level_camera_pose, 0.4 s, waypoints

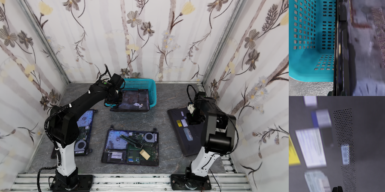R 312 815 447, 2 100 3, 100 -2 9, 0. L -173 727 559, 1 92 39, 100 -1 1, 10. Camera 885, 1 77 64, 100 -1 0
R578704362502600503600498509000 L457682390501592539600499501010

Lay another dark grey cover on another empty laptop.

L456685389497594534600502502009
